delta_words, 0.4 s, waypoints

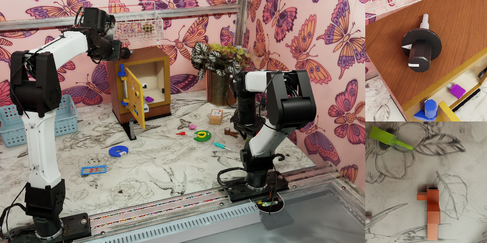R 226 629 956, 16 97 19, 75 1 -66, 24. L -241 386 1128, 18 50 85, 98 1 -21, 3. Camera 715, 0 51 86, 100 0 0

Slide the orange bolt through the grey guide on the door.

R right 2 near 3 tipaway 0 close 1 L right 0 close 1
